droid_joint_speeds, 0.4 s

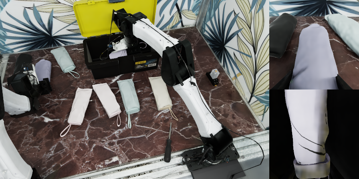R joints 21 150 146 -67 16 -68, 552 -134 76, 39 -14 -91, 92 -3 40, 51. L joints 5 121 49 44 4 2, 499 331 22, 87 -1 -48, 0 -100 1, 66. Camera -104 8 722, 54 -12 -83, -23 -97 0

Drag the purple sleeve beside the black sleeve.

[0.00, 0.02, 0.05, -0.03, -0.01, 0.00, 0.89, 0.00, 0.00, 0.00, 0.02, 0.00, 0.00, 0.36]
